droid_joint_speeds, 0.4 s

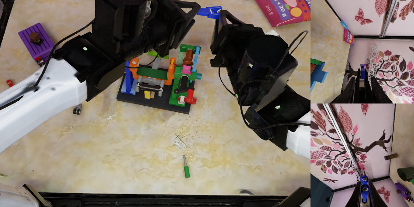R joints 35 73 46 21 25 107, 378 -124 295, 98 17 -8, -11 23 -97, 16. L joints -41 93 77 1 10 -86, 372 -53 312, 62 -75 -24, 12 -21 97, 31. Camera -2 12 712, 41 1 -91, 1 -100 -1

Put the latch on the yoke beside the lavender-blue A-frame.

[0.00, 0.00, 0.00, 0.00, 0.01, 0.00, 1.00, -0.01, 0.09, 0.07, 0.02, -0.01, 0.00, 0.66]
